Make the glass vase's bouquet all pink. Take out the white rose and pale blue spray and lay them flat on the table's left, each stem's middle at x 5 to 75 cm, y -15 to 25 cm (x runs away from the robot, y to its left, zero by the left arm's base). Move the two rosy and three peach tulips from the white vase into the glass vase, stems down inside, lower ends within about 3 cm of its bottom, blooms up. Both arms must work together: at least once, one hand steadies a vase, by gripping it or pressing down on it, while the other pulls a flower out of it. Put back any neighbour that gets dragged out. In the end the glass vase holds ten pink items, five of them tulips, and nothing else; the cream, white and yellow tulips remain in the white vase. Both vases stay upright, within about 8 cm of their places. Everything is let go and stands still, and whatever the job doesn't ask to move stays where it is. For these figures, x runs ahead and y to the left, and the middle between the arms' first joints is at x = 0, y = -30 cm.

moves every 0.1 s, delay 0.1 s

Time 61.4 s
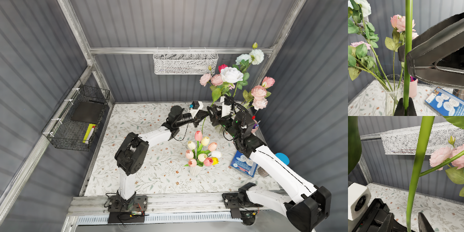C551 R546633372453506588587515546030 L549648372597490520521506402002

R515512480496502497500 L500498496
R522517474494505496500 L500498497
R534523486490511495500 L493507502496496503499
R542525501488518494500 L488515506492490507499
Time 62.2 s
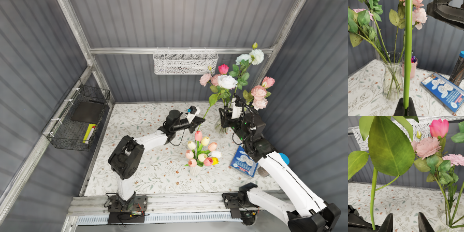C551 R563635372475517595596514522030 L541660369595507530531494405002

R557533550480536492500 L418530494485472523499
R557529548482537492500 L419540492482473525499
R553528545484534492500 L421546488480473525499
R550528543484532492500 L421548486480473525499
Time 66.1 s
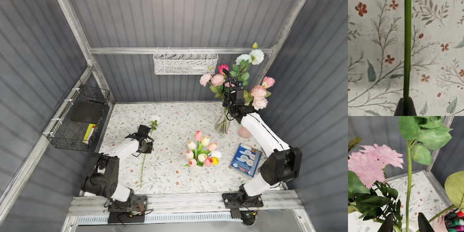C551 R589649404533544584593498464030 L457716352505595529599500485009

R506506510501503502500 L501500500500500499518
R509509516501504502500
R511511521501503501500
R511510523
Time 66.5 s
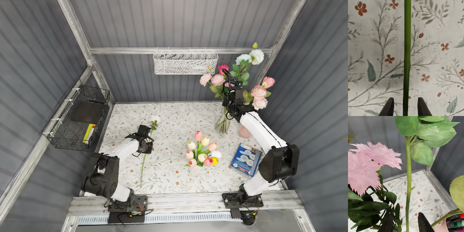C551 R591653408536545582592498461030 L457716352505596529599500485027

R510508522 L501496493497501499500
R509506521 L500492486495501499500
R507504515502499500500 L504477485497502496500
R506503511501499500500 L509461489501504493500
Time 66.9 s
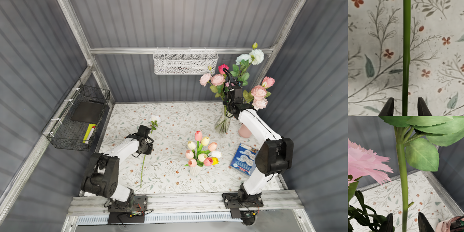C551 R595657413537545581591499459030 L457716348505597524599499484027

R502501506 L524446505512506484500
R500498504 L538440519519508477500
R499498503 L552444523522511472500
R499498503 L564445527523514469500
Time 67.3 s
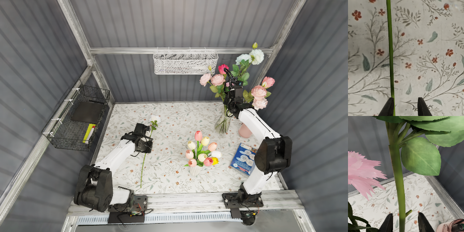C551 R595657414538546581591499458030 L464703350522591535596485479027

R499498503501499499470 L572444528523516467500
R499498503501499499470 L575441528523517465500
R503497500500502498488 L574438527522518464506
R507497497498505497500 L573435526521519464506
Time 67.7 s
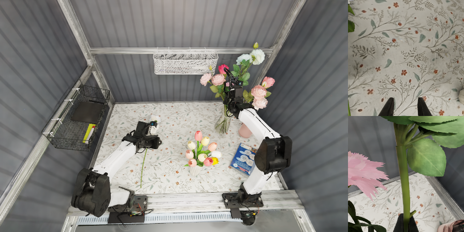C551 R595657415537545581591499459003 L483692356553573543584463460030

R509489496498508496500 L572434524519520464500
R512482495499511495500 L572430523519521465500
R512475494500513493499 L570425520519522465500
R512473493499513493499 L567421518520523465500
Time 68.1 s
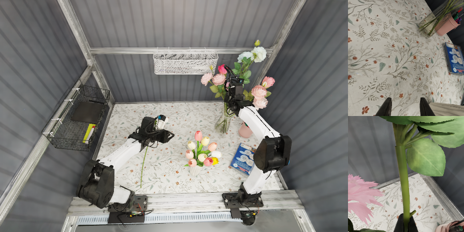C551 R597652415542544579589498454002 L503680362579549538561447442033

R510472494498512492499 L564419514520524465500
R509472494498511492499 L561418510520524466500
R508472494497509493499 L558418505520525467500
R506472495497508493499 L556417501520525467500
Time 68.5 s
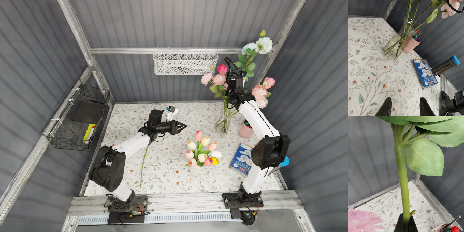C551 R598640417551539577585495447002 L521665368595519524531441426033

R505469496497505495499 L552419498520525468500
R503468497498503496499 L549422495520524469500
R503465495500501497499 L545429493519522471500
R503464494501499497499 L542435492518520473500
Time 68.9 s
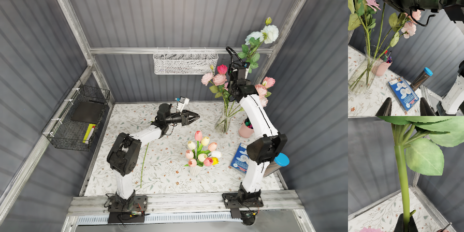C551 R599626418553535577584495445002 L539648372599489503497448415033

R504460491504499498499 L532450494515514480500
R504456490507498499499 L524464496512509486500
R504454484510498499499 L511475496508505491500
R505453480511498500499 L504482496506503494500
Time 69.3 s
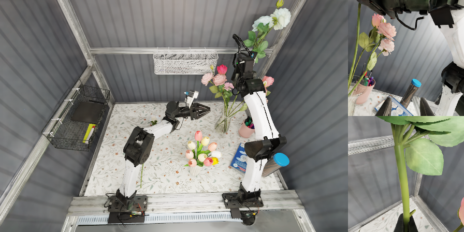C551 R599610416551526582585501447002 L549639372596475490480459411033

R505455473510498500499 L501488495504502496500
R506445464513498500499 L501490495504501497500
R507448462512499501499 L501491496503501497500
R508454465511500501499 L501492496503501497500
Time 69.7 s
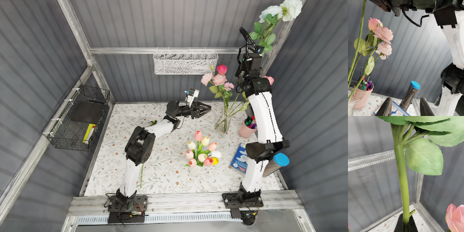C551 R600602412550520584585504448002 L549638372596474489479460411033

R506471477507500501499 L502492496503501497500
R503486487503500500499 L502495497
R501494492 L501498499
R501495493
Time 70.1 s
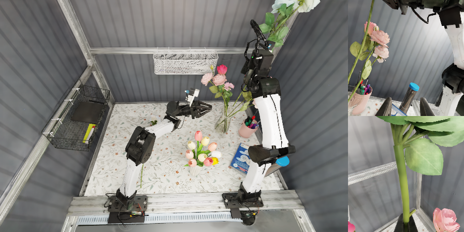C551 R601593406550515585585508448002 L549636371595472487477463410033

R501495493
R501495493
R501495493
R501495494
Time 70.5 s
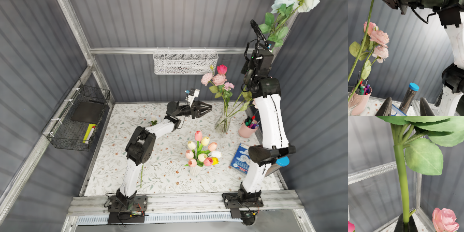C551 R601593406550515585585508448002 L549636371595472487476463410033

R501496496
hold
R500502501
R500503502
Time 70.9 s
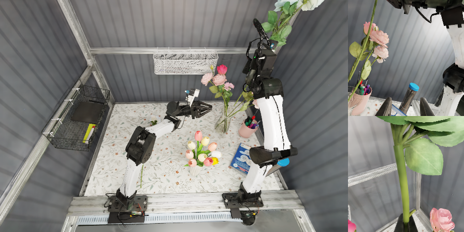C551 R602591404550514585585509449002 L549636371595472487476463410033

R500502501
hold
hold
R490502495499495502499
R481503490498491505499
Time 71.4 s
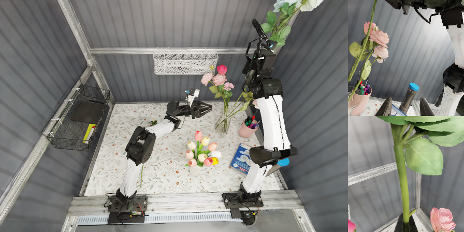C551 R602592404550514585585508449002 L549636371595472487476463410033

R465503478497485506499
R453502468497481507499
R443513466495478504499
R441521469493478502499
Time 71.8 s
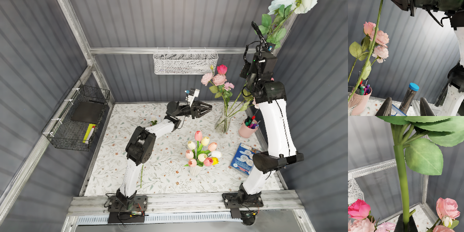C551 R590593396534518592593511464002 L549636371595472487476463410033

R441538475490478499499
R438547481489477498499
R439555480489477497499
R442553478490477497499
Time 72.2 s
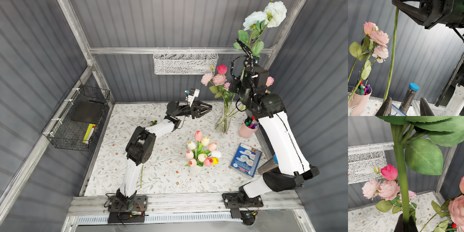C551 R574605387515528595598506482002 L549636371595472487476463410033

R458540480493483497499
R473527484495489498499
R486511493499495500499
R492504497
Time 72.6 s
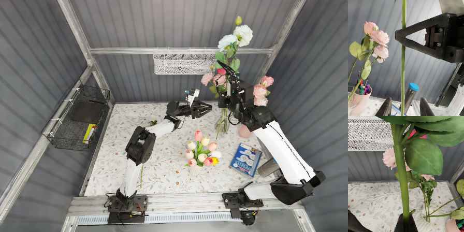C551 R562620380500539592600501500002 L549636371595472487476463410033

R494499500
R495498500
R495498499
R495499499
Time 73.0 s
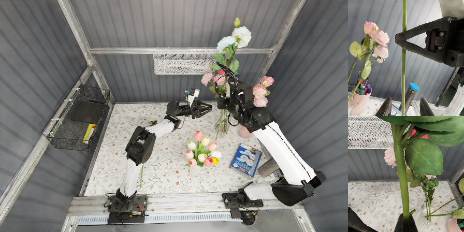C551 R561620380499538592600501500002 L549636371595472487476463410033

R496499500
hold
hold
hold
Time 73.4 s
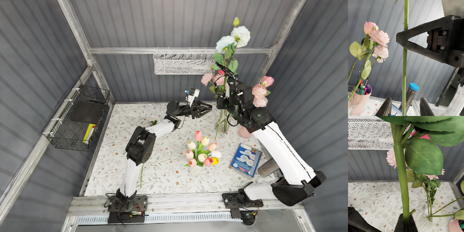C551 R560620380498538593600502501002 L549636371595472487476463410033

hold
L504501503499499501500
L508502505498498501500
L516501506498497501500
L523500505499497501500
L529497502499497501500
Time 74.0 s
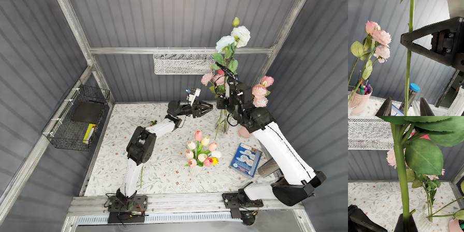C551 R560620380498538593600502501002 L552636372595472488477461411033

L530496501
L527495500
L524495500501498500500
L517496499501499500500
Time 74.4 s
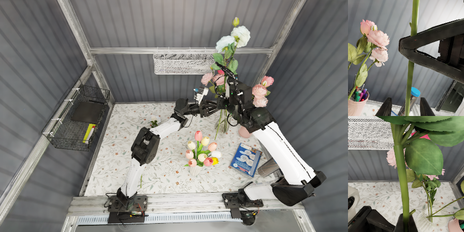C551 R560620380498538593600502501002 L561633370595473487477460411033

L511496498502499499500
L506498499
L503498500
L502499501
